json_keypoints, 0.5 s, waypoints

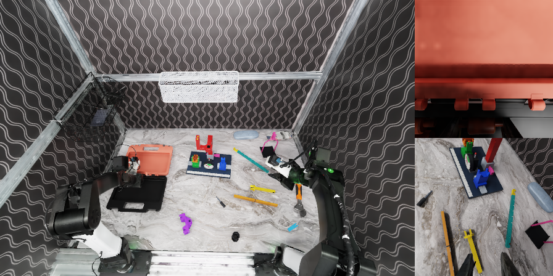R 298 -287 224, 52 54 -66, 84 -47 27, 29. L 355 358 22, 43 0 -90, -1 -100 0, 43. Camera -82 -44 870, 66 4 -75, 3 -100 -3
{"right": {"points": [235.7, -352.1, 302.7, 277.7, -275.4, 217.0, 318.7, -298.5, 230.3]}, "left": {"points": [303.4, 358.5, 130.4, 355.1, 326.9, 22.2, 355.5, 389.9, 22.3]}}

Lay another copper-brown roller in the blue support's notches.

{"right": {"points": [235.4, -351.8, 302.4, 278.0, -275.4, 216.8, 318.5, -298.4, 230.2]}, "left": {"points": [289.9, 340.4, 172.4, 338.0, 325.2, 63.0, 339.9, 345.1, 62.9]}}
